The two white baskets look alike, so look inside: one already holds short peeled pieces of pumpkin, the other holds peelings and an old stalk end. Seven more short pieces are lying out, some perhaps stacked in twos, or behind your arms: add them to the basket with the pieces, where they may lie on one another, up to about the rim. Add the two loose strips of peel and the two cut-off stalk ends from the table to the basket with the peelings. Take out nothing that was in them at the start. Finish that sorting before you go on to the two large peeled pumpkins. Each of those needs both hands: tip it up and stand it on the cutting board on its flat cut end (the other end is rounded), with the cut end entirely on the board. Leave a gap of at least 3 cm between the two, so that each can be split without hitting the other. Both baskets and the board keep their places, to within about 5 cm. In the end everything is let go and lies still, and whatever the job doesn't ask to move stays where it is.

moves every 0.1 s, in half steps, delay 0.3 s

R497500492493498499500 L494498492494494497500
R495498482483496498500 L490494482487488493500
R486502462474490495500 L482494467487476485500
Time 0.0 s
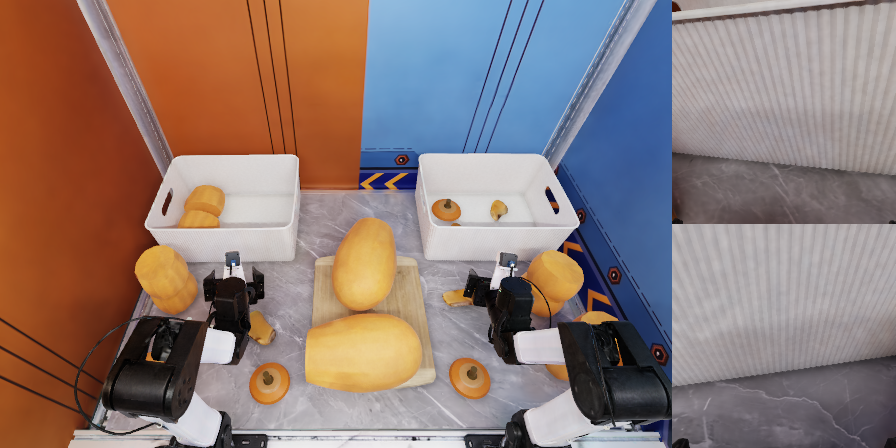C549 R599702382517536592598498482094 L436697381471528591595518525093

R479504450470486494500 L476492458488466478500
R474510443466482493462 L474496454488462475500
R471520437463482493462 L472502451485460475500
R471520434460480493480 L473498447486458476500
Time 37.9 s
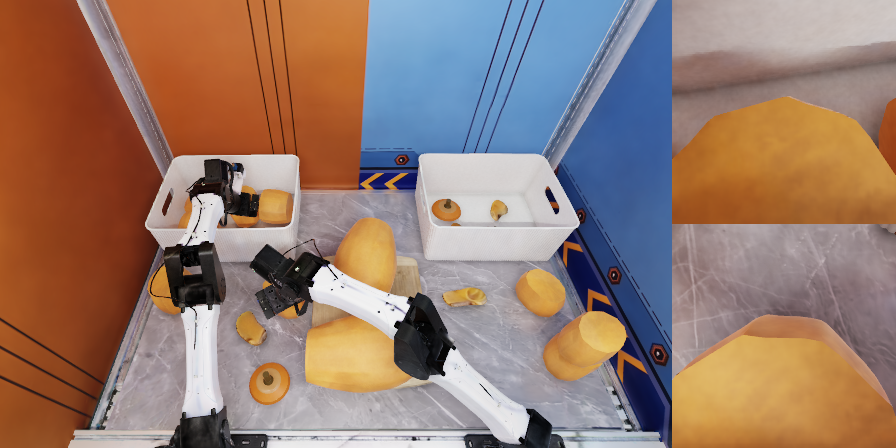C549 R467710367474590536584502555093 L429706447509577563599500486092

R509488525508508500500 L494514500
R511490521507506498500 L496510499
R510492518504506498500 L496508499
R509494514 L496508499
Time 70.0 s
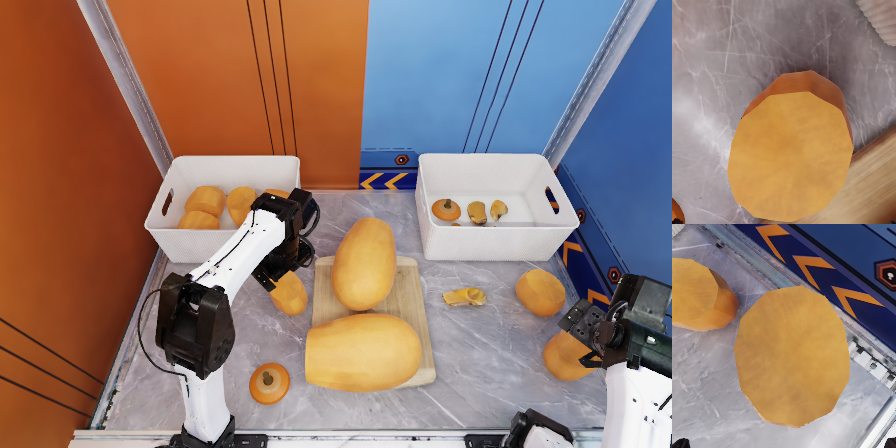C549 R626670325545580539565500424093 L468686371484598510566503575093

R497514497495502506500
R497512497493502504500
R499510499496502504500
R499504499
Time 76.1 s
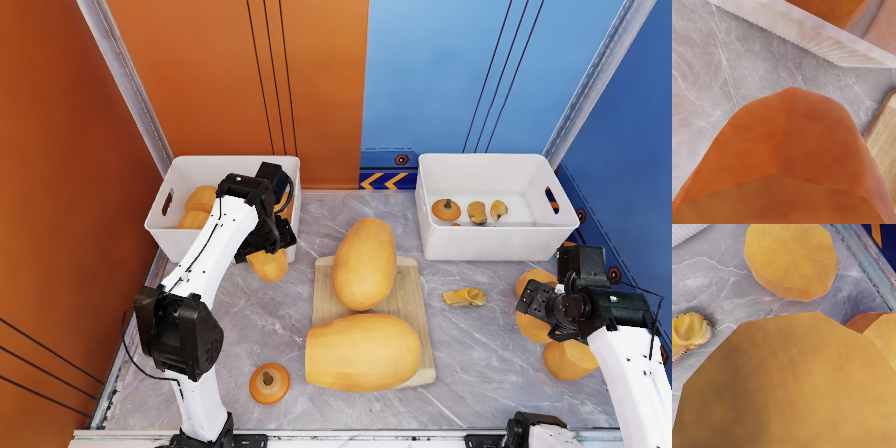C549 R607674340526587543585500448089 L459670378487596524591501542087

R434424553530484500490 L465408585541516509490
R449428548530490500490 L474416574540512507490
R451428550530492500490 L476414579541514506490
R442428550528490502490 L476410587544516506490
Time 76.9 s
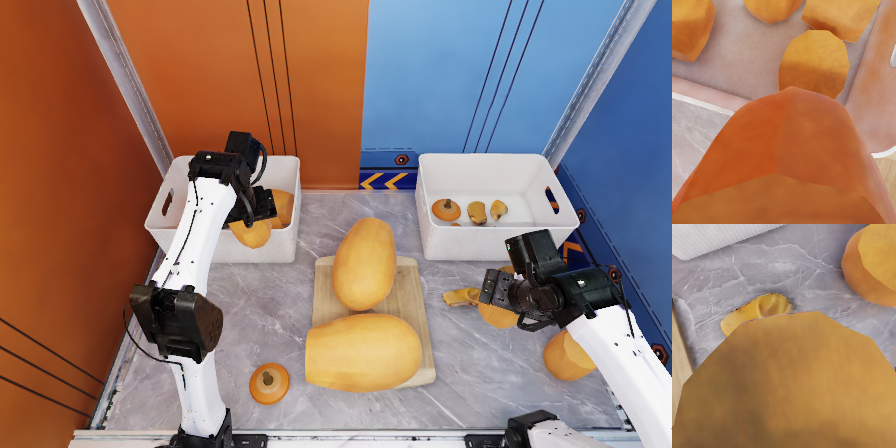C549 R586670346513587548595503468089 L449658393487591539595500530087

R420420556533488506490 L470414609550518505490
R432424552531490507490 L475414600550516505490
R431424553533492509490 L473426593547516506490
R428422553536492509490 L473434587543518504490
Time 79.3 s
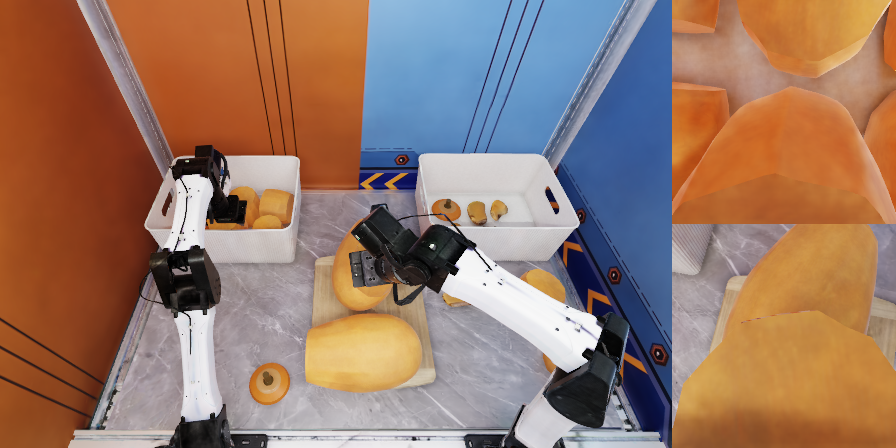C549 R520663359484582556598504522089 L426691415495596527600504503087

R391430543530488523490 L520496549521504501490
R404428538530490523490 L519486548521504501490
R402436537529490525490 L519482548523504499490
R402442537528490523490 L517478546523502499490
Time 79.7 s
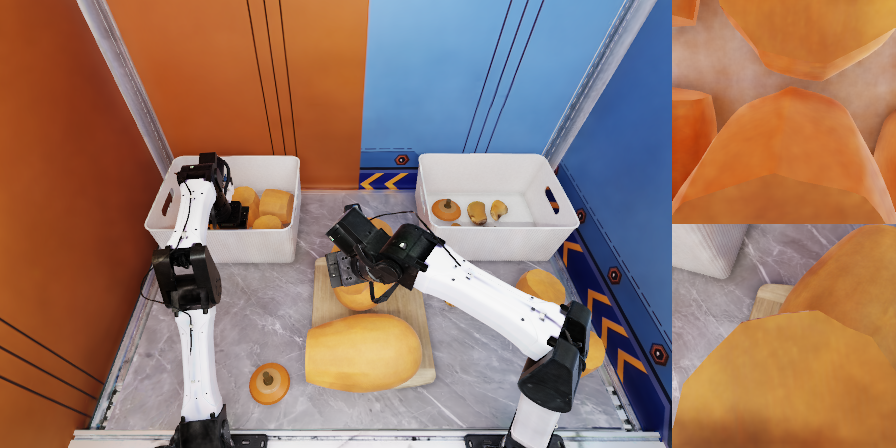C549 R508665362481581556596503529089 L426698416496597524600503502087

R394446540526488525490 L516476545523502499490
R405442537526490525490 L514470543523502499490
R403448533525490526490 L514468541521502501490
R402450531523488525490 L515472539520502499490
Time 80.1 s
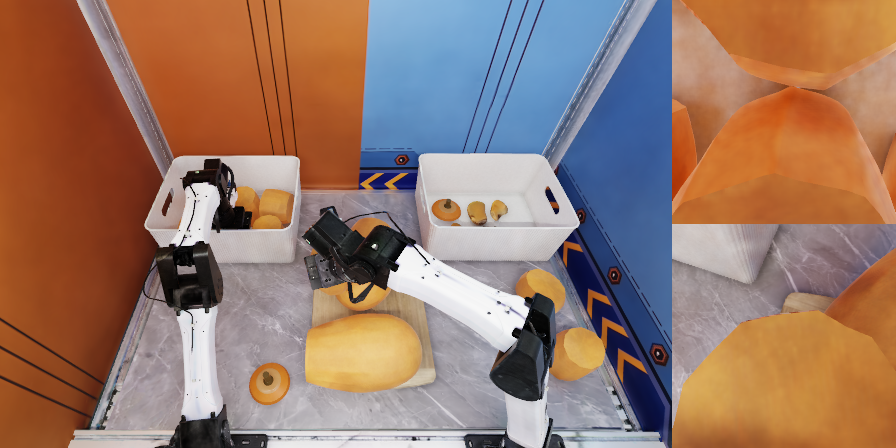C549 R497669364479580555594501535089 L426704417496597522600503502087

R392454536525488526490 L515476536520502499490
R405448534524490528490 L515478536518502501490
R406456530522490526490 L515478533517502499490
R406460530522490526490 L515478528514502500490
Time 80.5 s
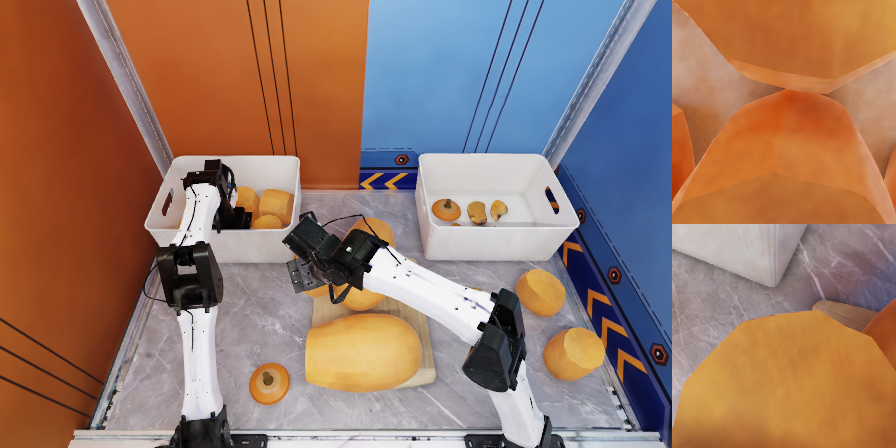C549 R488675366477581554592500540089 L426704417496597522600503502087

R398464533522488526490 L515478525511502500490
R409454530522490526490 L515478525511502500490
R412462530522492526490 L515480522511502500490
R413466531521492528490 L515480519511502500490
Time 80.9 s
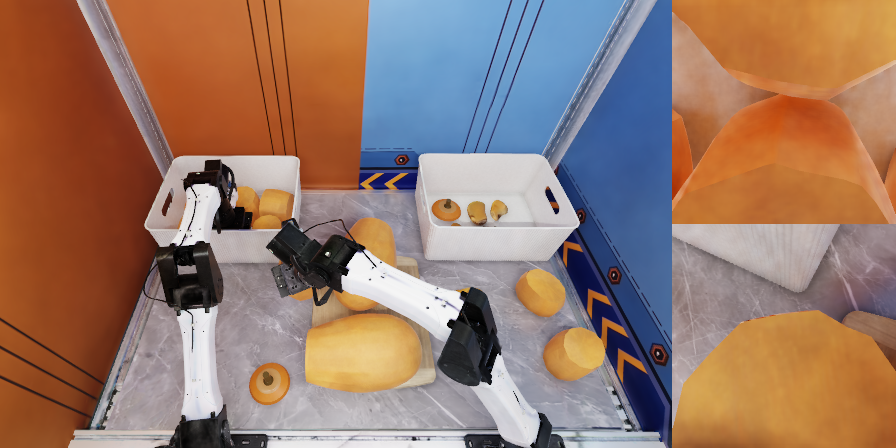C549 R480682368475581552590500544089 L427704418497597523600503502087

R406470536521492528490 L516482518508502500490
R415456532522494529490 L516482518508502500490
R430468528521496528490 L516484515508502500490
R445480520519498523490 L516486515508502500490
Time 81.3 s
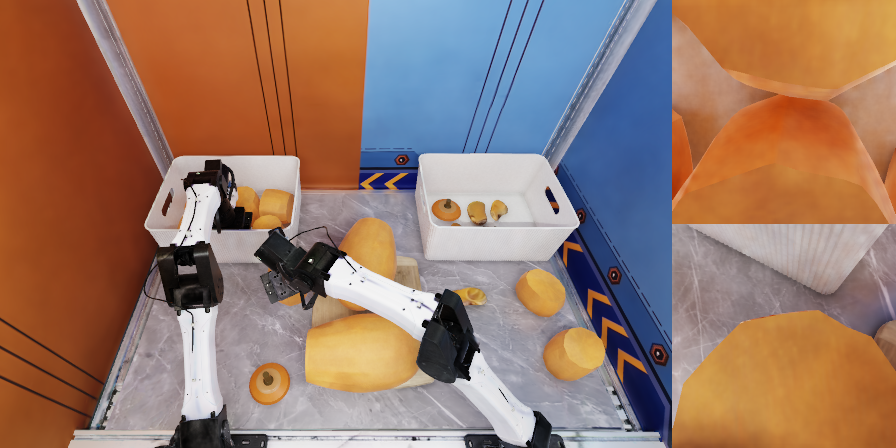C549 R472692369473582550588499548089 L427704418497597523600503502087

R447484522519500523490 L515488514507502498490
R451492523518500522490 L516490512506502500490
R454494523518500522490 L516492512506502500490
R457490520518500519490 L516492512506502500490
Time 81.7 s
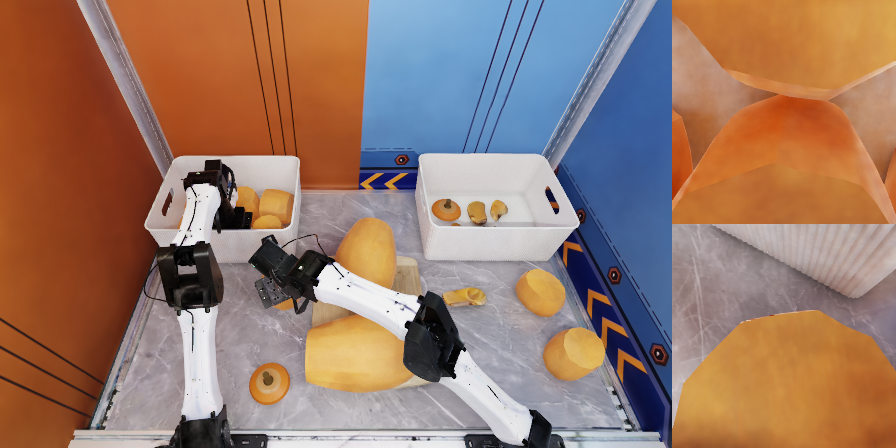C549 R467701371473583549587499550089 L427704418497597523600503502087

R462482514515498517490 L516492512506502500514
R464468512512498517490 L516492512506502500507
R469476509510498512490 L516492512506502500506
R471476508510498512490 L516492512506502497500
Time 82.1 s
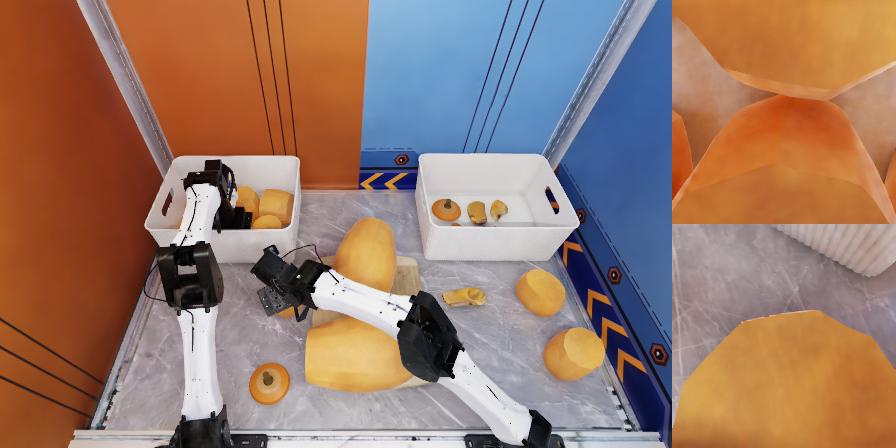C549 R468709370475584548587498550089 L427704418497597523600503502087

R473482505507498510490 L517492511506502497500
R475488504506498508490 L517492511
R477492501504498507490 L516492512
R479496499503496506490 L515494511
R481502496503496503490 L515494511
R481504496 L515494511
R483502498503496503514 L515494511
R483502498503496503506 L515494511
R483502498503496503505 L515494511
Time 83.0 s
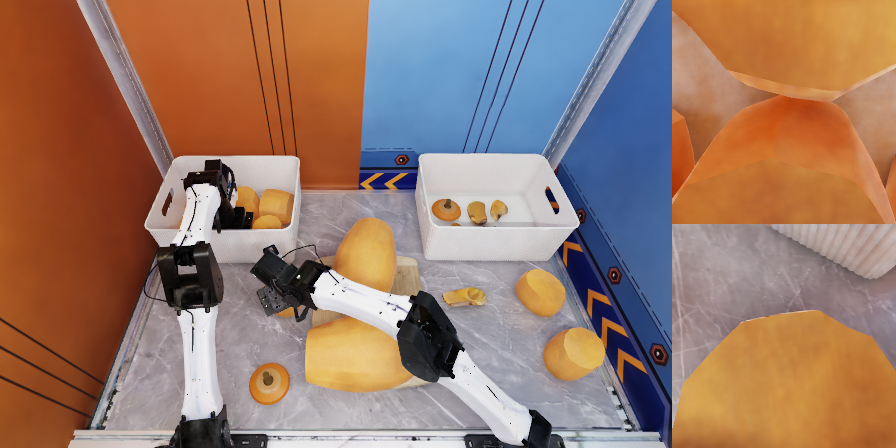C549 R467709370474584548587498550089 L426704418496597523600504502092

R481502496 L515494511
R484506493 L515494511
R486504495 L513494509
R486504495 L513494509
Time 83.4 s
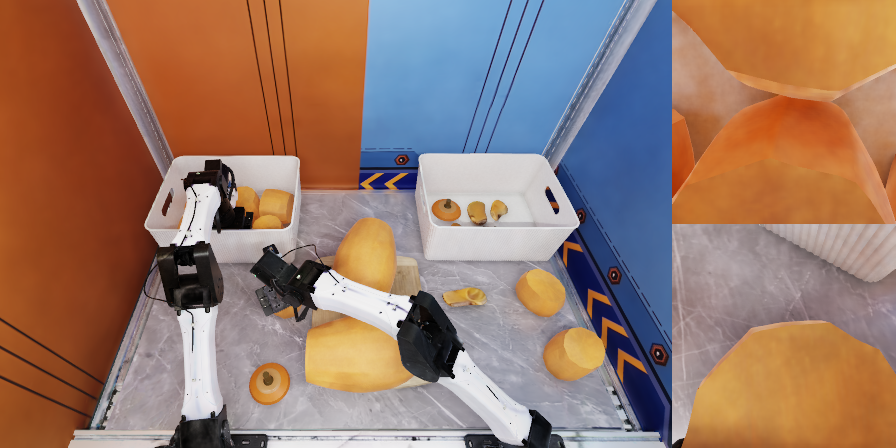C549 R467709371474583549587498550093 L426704418496597523600504502092

R486504495 L513494509
R487504496 L515494511
R487502496 L513494509
R489500495 L513494509
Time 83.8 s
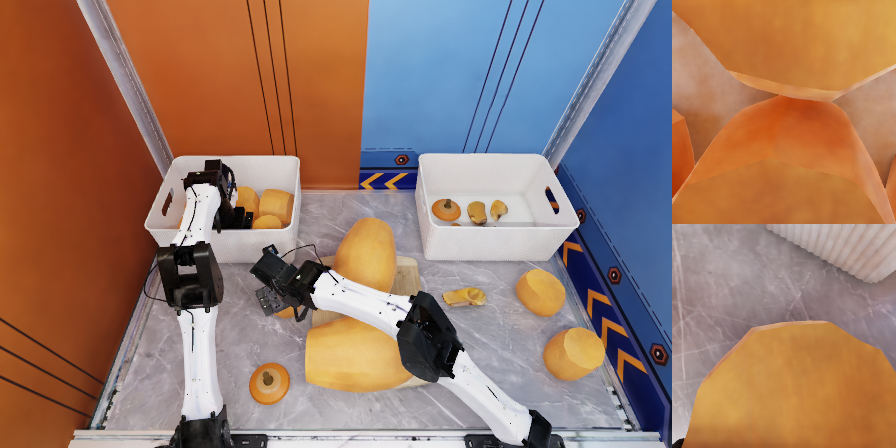C549 R467709371474583549586497550093 L426704418496597523600504502092

R490500493 L515494511
R493500493 L515494511
R493500493 L513494509
R493500493 L513494509
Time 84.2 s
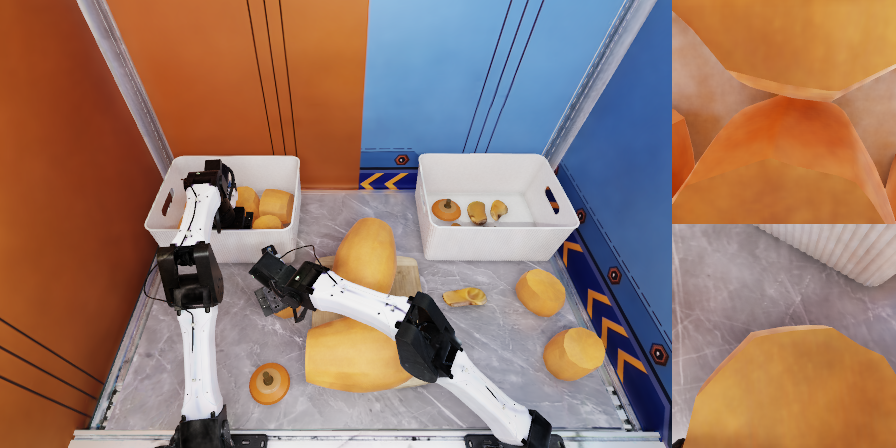C549 R467710371474583550586496550094 L426704418496597523600504502092

R493500493 L513494509
R494500495 L513494509
L513494509
R504502501 L513494509
R507502504 L513494509
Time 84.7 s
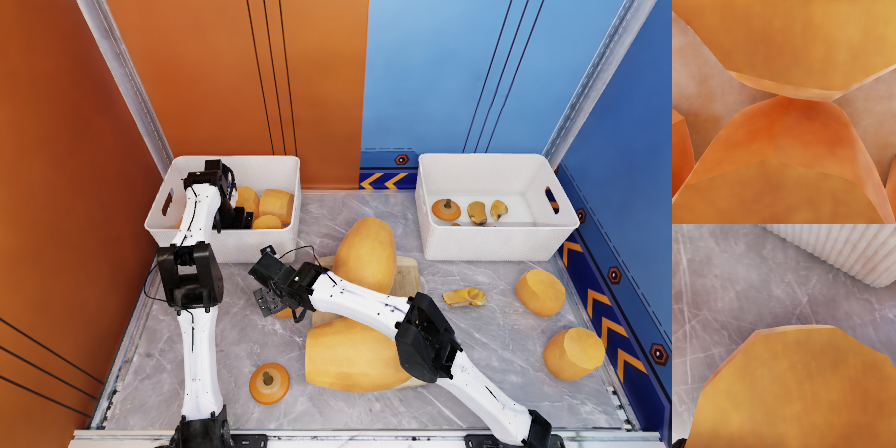C549 R465709371473583550586498551094 L426704418496597523600504502092

R507502504 L515494511
R506502503 L513494509
R506502503 L513494507
R506502503 L511496505
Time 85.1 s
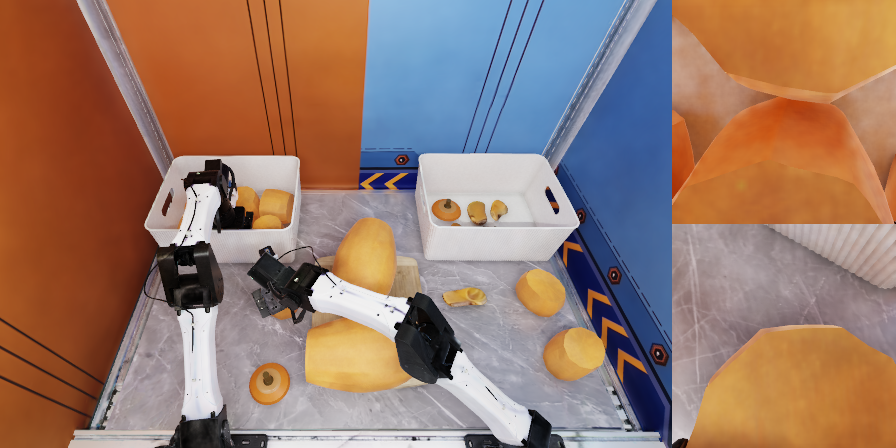C549 R465709370472582549586498552094 L426704418496597524600504502092

R506502503 L511496505
R513470498 L510462501507502498500
R517436494500502500500 L511428497511502500500
R519392488501500501500 L510384495517500499500
R524350484503500503500 L510340493524498501500
R521364487506502505500 L508350491523500499500
R546356489507498504500 L509348470524492503500
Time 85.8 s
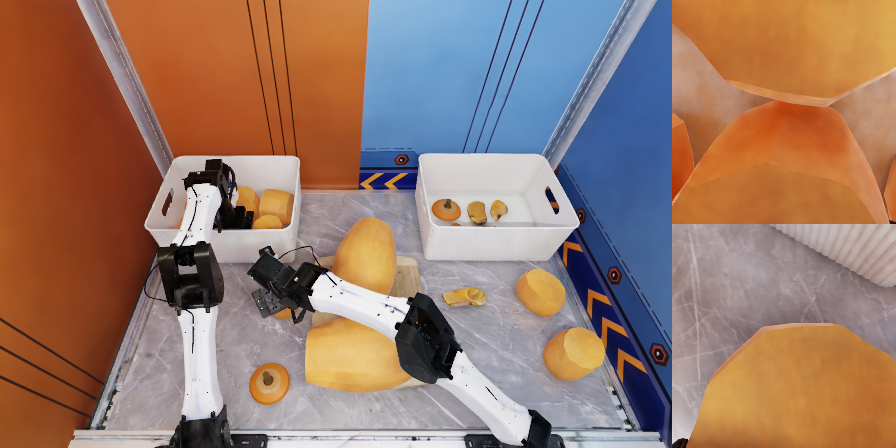C549 R465708369472583548585499552094 L427704419496597524600504502092

R575362488504496498500 L505356450520484505500
R619364496502496489500 L505372425516470509500
R603394504502498489500 L485410445513472509500
R626410511501500484500 L488424434509466511500
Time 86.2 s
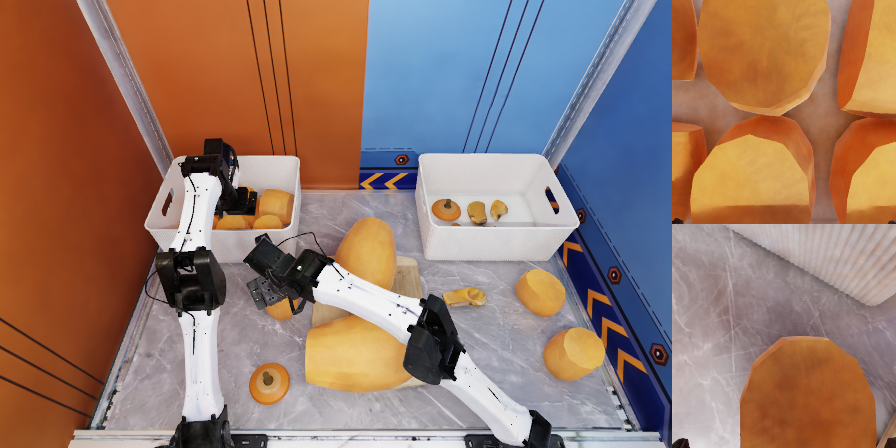C549 R465693367467582548584502554094 L433683420497592538600503500093

R626438514499500480500 L484444441509464511500
R635454506496498477500 L485460431507462510500
R632446506498498482500 L488458428509462508500
R605448502500500486500 L477458448510468510500
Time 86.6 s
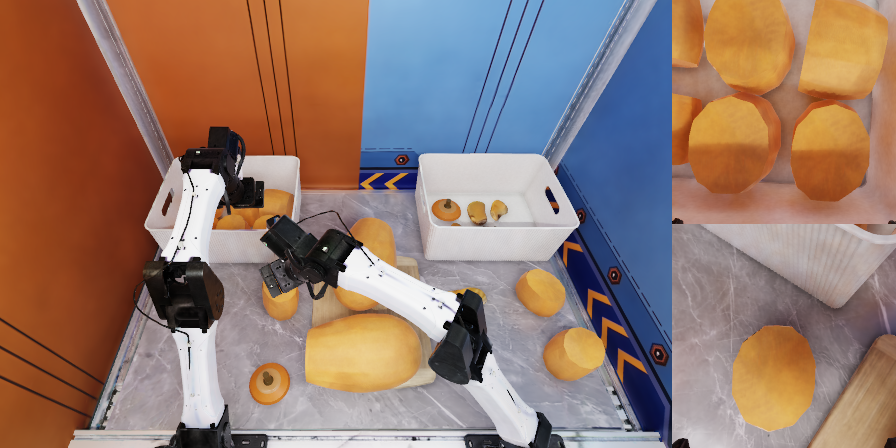C549 R473677366465581547582502557094 L441668413495589546600502506093

R602450502500500489500 L473466453510466510500
R608458502498500487500 L474482448509466508500
R625466502494498483500 L478494436506464508500
R608466505497502486500 L476488450507470510500
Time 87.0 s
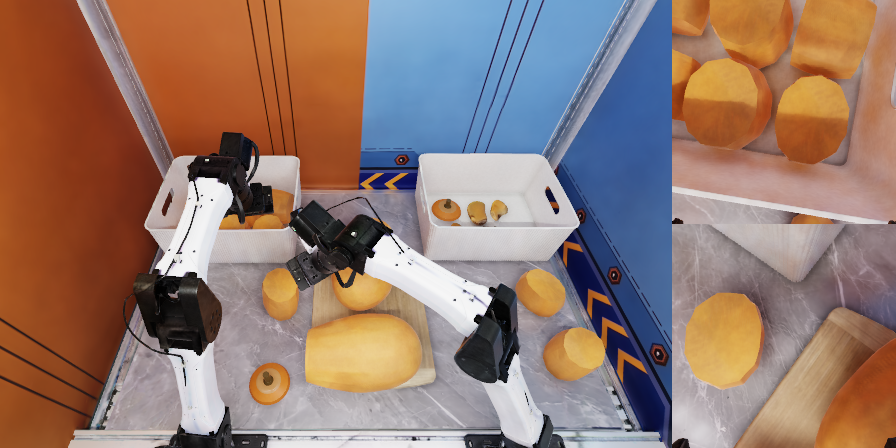C549 R489672367470584544581498559094 L447663403490587548598501518093

R609468501497500489500 L476486456510468510500
R612478495495500487500 L473496456512466511500
R624482493491500486500 L476510444510464510500
R603478498495502487500 L473504456509470511500
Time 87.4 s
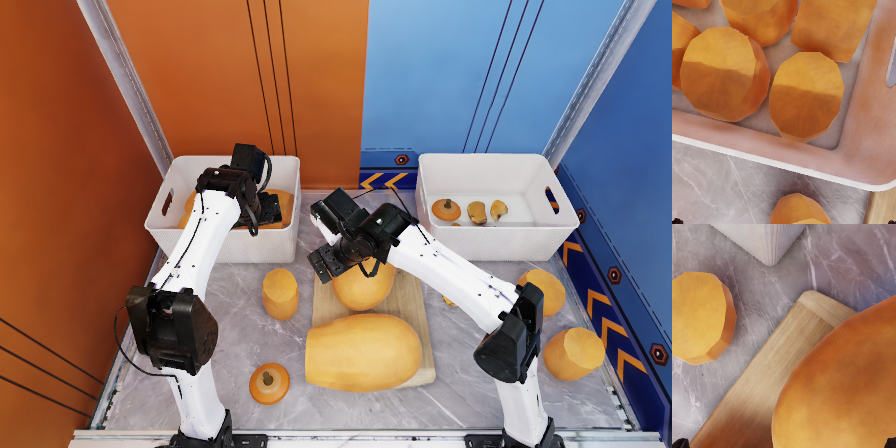C549 R501669369472587542580497560094 L451664395486586548596500527093

R606480498494502489500 L472502460512468511500
R609490492494500489500 L472508460515466511500
R621496488491500486500 L476522447512464511500
R606488489494500489500 L473514458510470512500
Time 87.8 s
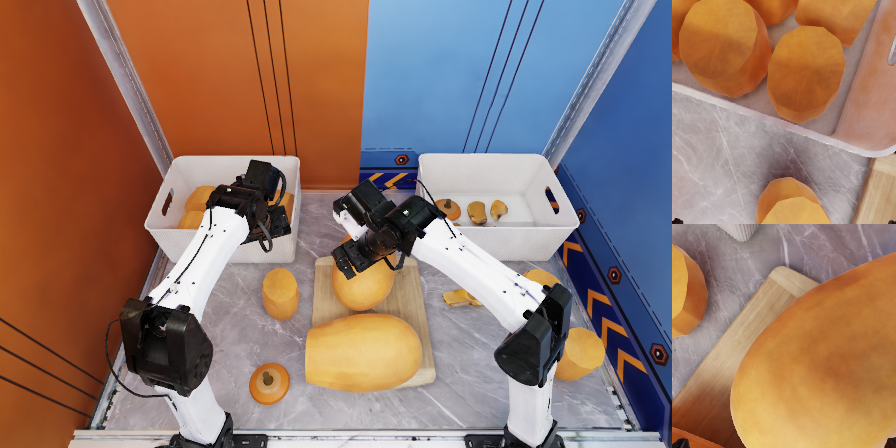C549 R513668370474589539580497560094 L456667388482585549594500535093

R604486491495500490500 L472516463512468511500
R606492487493500490500 L470524461513468512500
R617500483491500489500 L473536450513466512500
R601496485493502490500 L472524460512470514500
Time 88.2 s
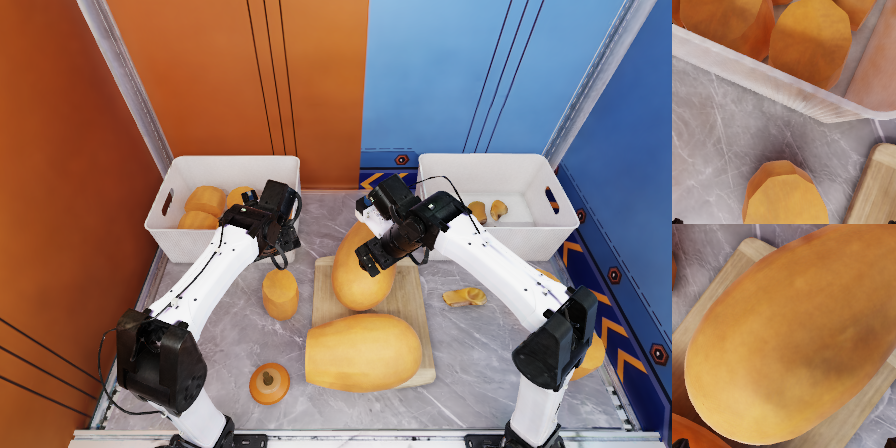C549 R525669371477591535580497560094 L460671381478583550590498543093

R598496483493500490500 L471524464512472514500
R600498481493498490500 L471530464510474515500
R612502477491500489500 L473546453508476518500
R598500477493502490500 L470534461505480518500
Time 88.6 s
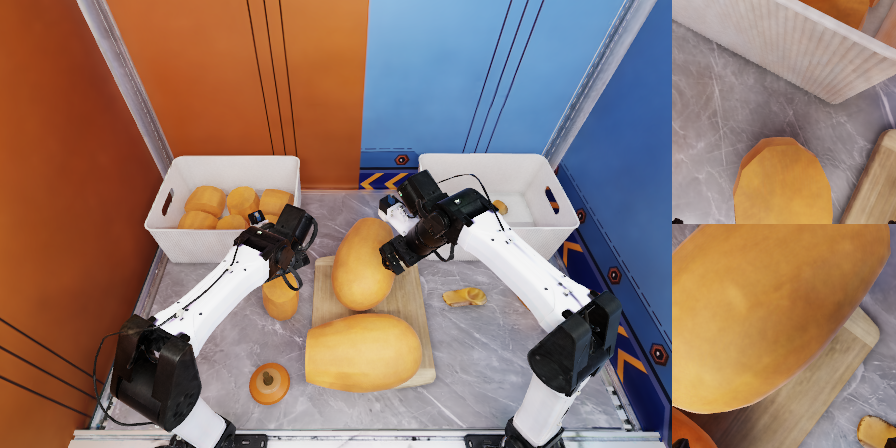C549 R538671372479592532580498559094 L464679374473582551587498549093

R597498476493500490500 L466524469506480517500
R598500474493498493500 L462516476509480517500
R608506472491500492500 L462522470508480518500
R594502473491502492500 L461516474506484517500
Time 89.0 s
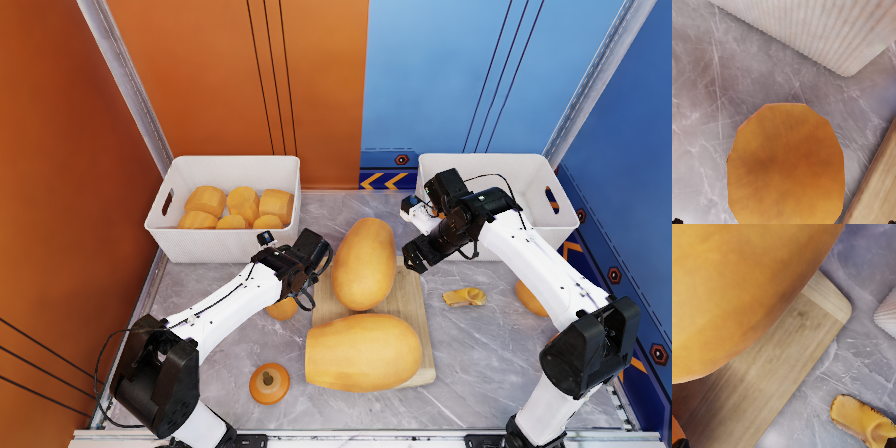C549 R549672373480593530581498559094 L467687368470581550586499552093

R588500470494500492500 L456502486506484517500
R592502469493498493500 L449490496506486517500
R602506467491500492500 L449486499506486517500
R588502470493502493500 L448488497503488517500
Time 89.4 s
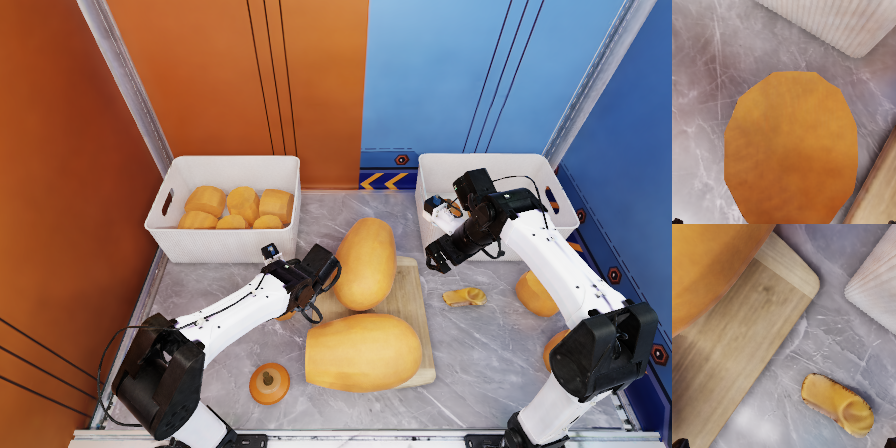C549 R562674374482594529582498558094 L470692364468580551584499554093

R584504466493500493500 L449488496502488518500
R587506463491498495500 L447490495502490518500
R598506463491500495500 L454490493501492517500
R584502463491500495500 L462492494499492513500
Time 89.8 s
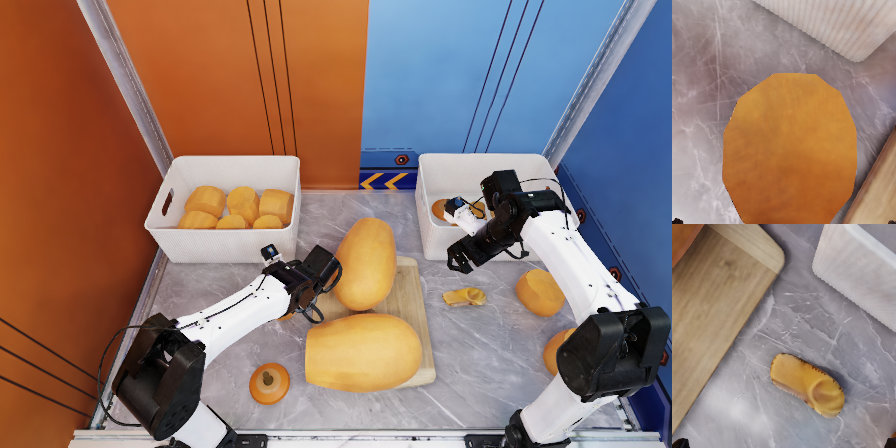C549 R576676374484595527582498557094 L469692364467579552583498556093

R578506461491500495500 L476494497500496508500
R579508459491498495500 L489498498
R591514459490500496500
R577508462493502496500
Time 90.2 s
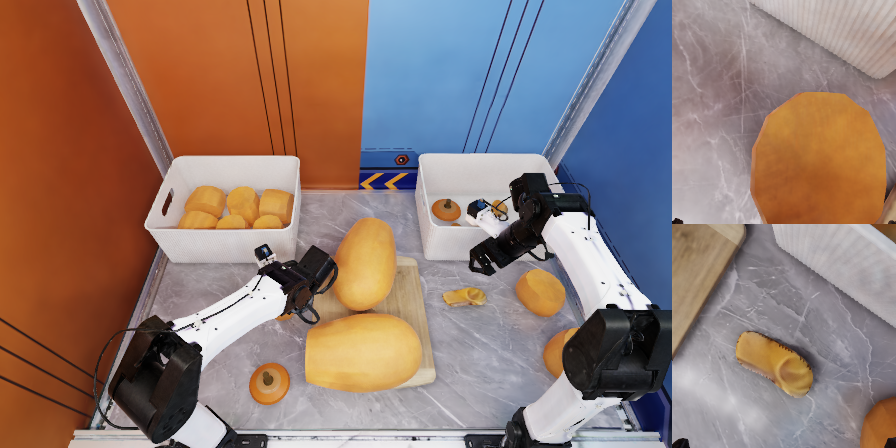C549 R588678374485595527583497555094 L464691363461576551581502559093

R574512462491500497500
R575516464491500497500
R585520465490500499500
R572520467490502499500
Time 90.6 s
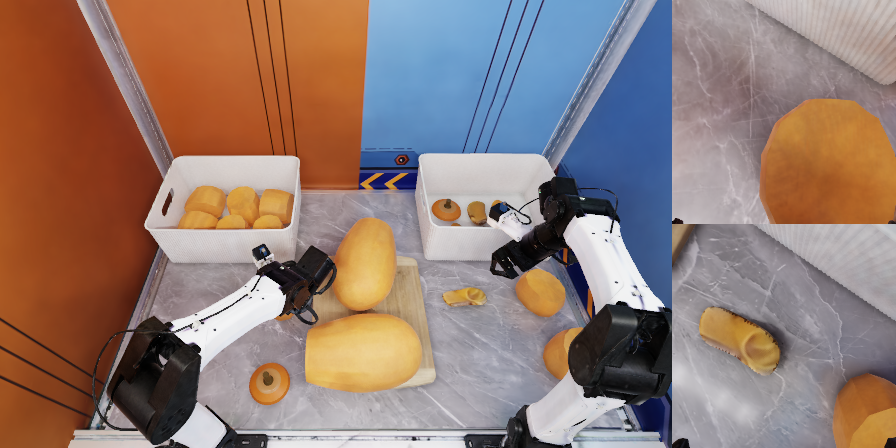C549 R601679373487595528584496554094 L463690363459575551580503560093

R567530467486502500500
R563530468487502502500
R563530468487502502500
R563526468487504502500
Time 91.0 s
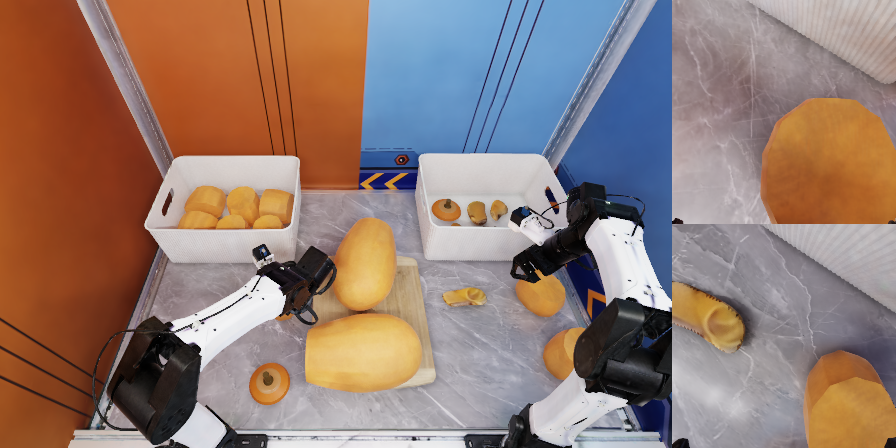C549 R612681372488595528585495552094 L463690363459575551580503560093

R541516470489502503500
R532510472490502502500
R526506475492502503500
R529502475493502502500
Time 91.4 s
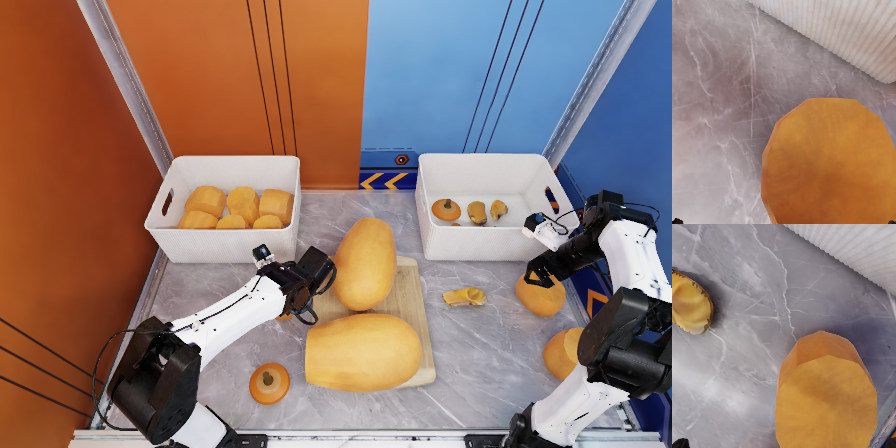C549 R622686371488596525586497551094 L463691363459575551580504559093

R527502474493502502500
R525502474492502503500
R520502475492502503500
R520502475492504503500
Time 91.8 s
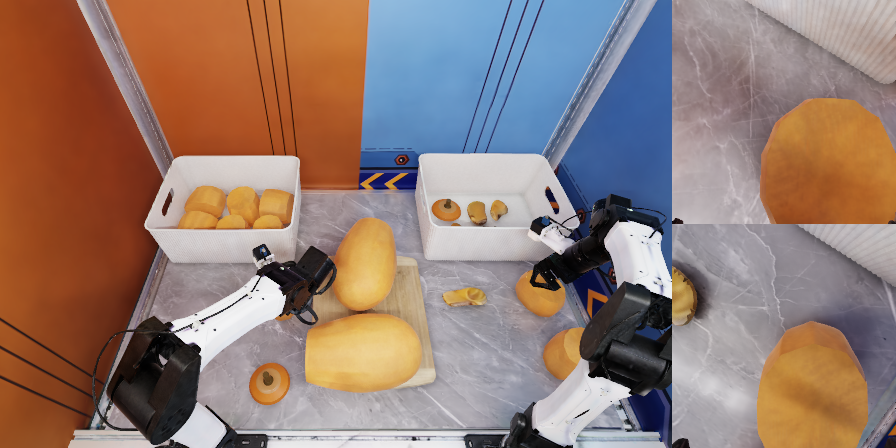C549 R626688371488596525586498551094 L463690363459575551580503559093

R520502472492504503500
R516500474492504503500
R510498474492502503500
R506496476492502503500
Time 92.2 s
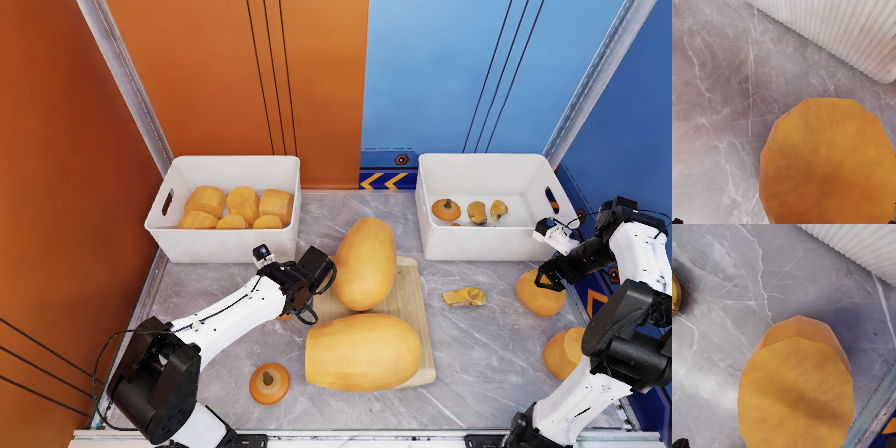C549 R629689371488596525586498550094 L464690363459576551580503559093

R505494474492502503500
R505494474492502503500
R503496473492502503500
R501498473492502503500
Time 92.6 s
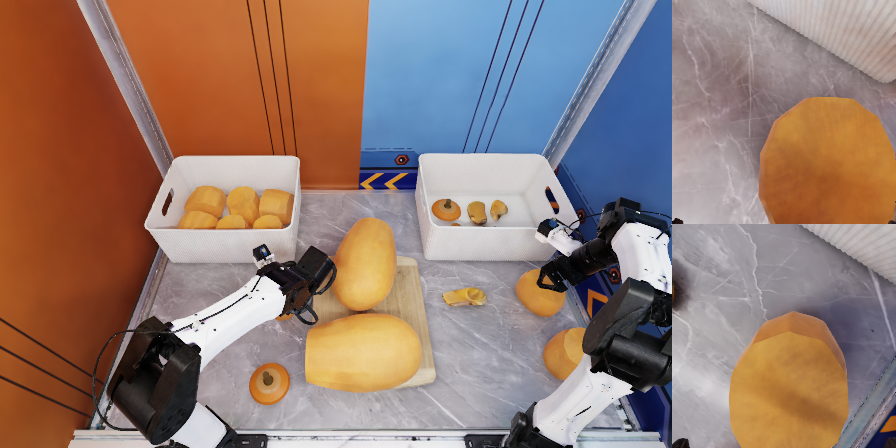C549 R630690371488596525587498550094 L464691363459576551580503559093

R496498477493502502500
R495498485
R497498492
R500496494
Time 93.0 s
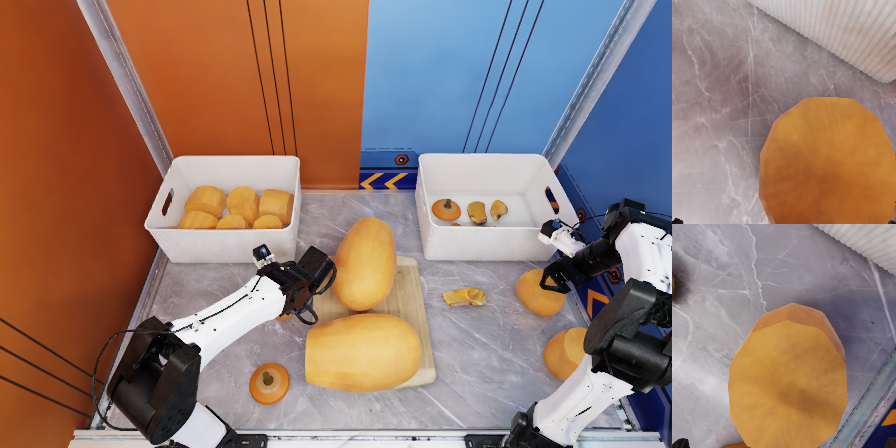C549 R631689369487596524587499549094 L464691363459576551580503559093

R500496497
R501496499
R501496499
R501496499
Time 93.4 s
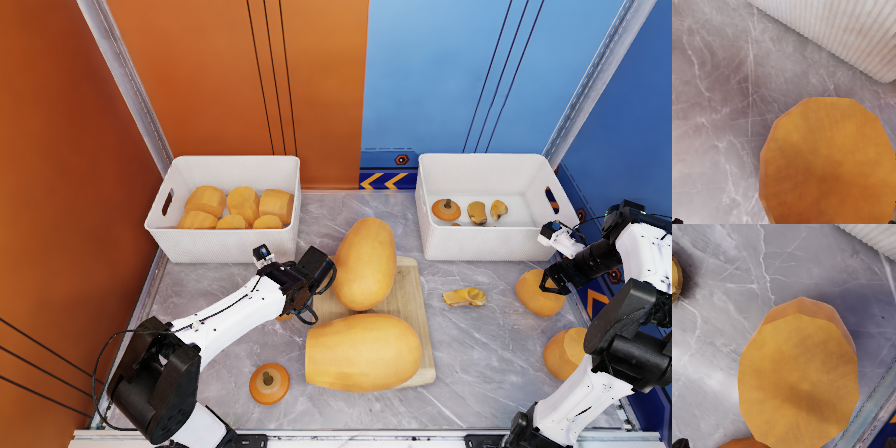C549 R631690368486597522587501549094 L464691363459576551580503559093

hold
hold
hold
hold
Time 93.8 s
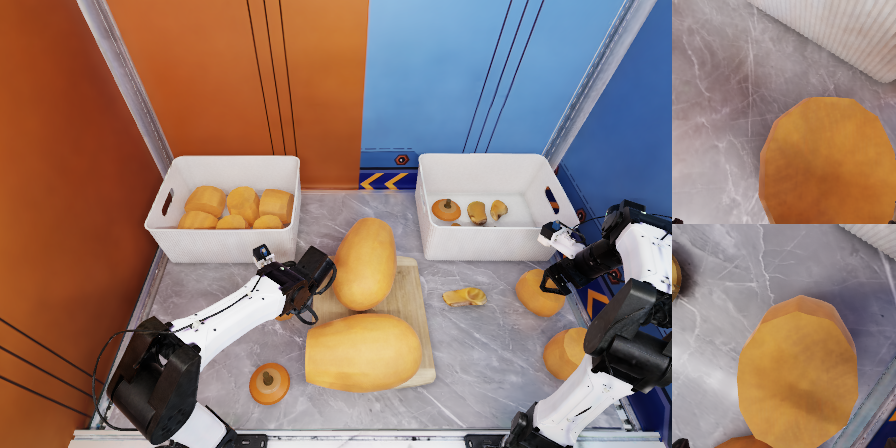C549 R631689368487597522587501549094 L464691363459576551580503559093

hold
hold
hold
hold
hold
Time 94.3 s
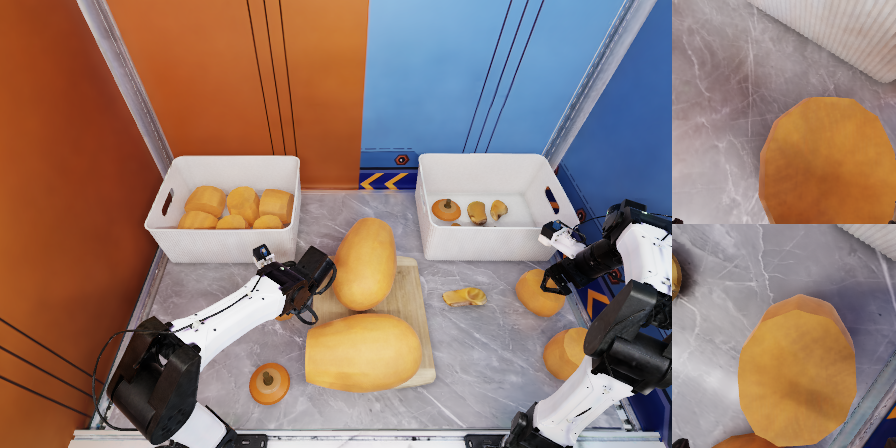C549 R631689367487597522587500549094 L464691363459576551580503559093

R507510504509504503500 L513510507500504500500
R513520504514508505500 L526520513501510499500
R513528501517510508500 L532530513500514500500
R511528505520508508500 L531540510499516501500
R507528512517506505500 L533544509496518502500
R505530518513506504500 L533546509496518502500
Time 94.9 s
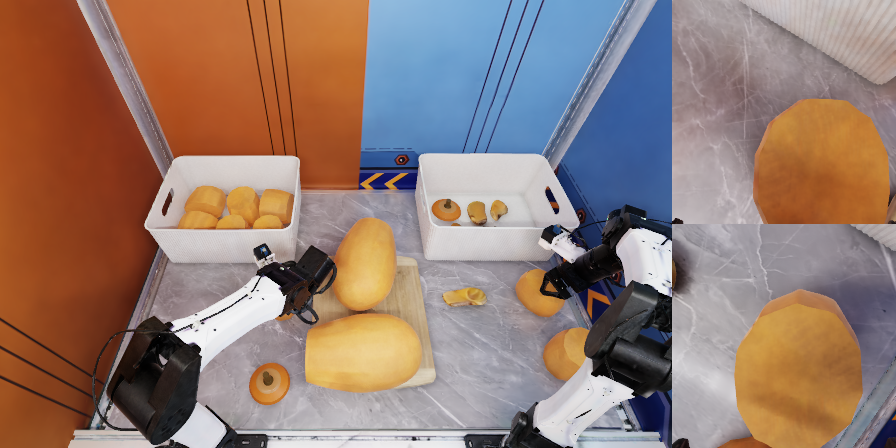C549 R632692366487596523588500547094 L464691364461575553581501558093

R497530527509502503500 L522536512497512500500
R488534530507500504500 L512528514499506501500
R488536530504498504500 L501532520
R487542526503498506500 L495538523
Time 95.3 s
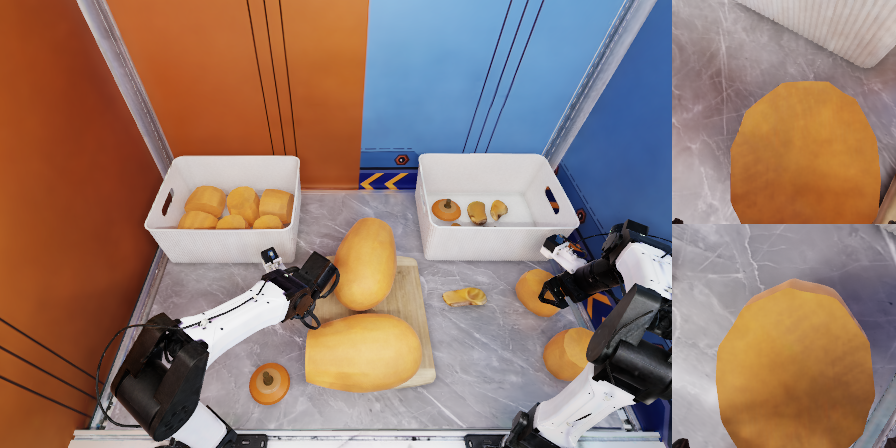C549 R633698365486595528590500544094 L467696365464576555585502553093

R489542523500500506500 L491542522
R491538519500500506500 L494536519
R491534516499500507500 L498530517
R492532514499500507500 L496528516
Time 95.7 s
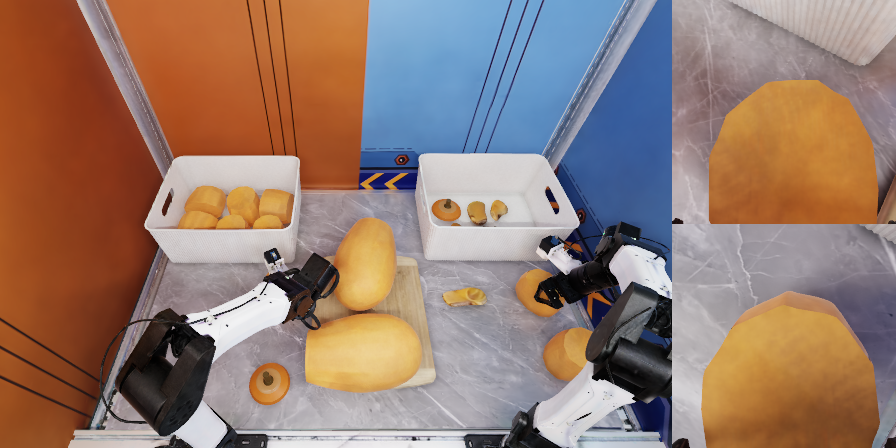C549 R632701367487595530590498544094 L467699367465575556586501551093

R491534513499500507500 L493530513
R489536512497500509500 L493530513
R489536512497498509500 L495530511496500502500
R489532512499498507500 L493528510
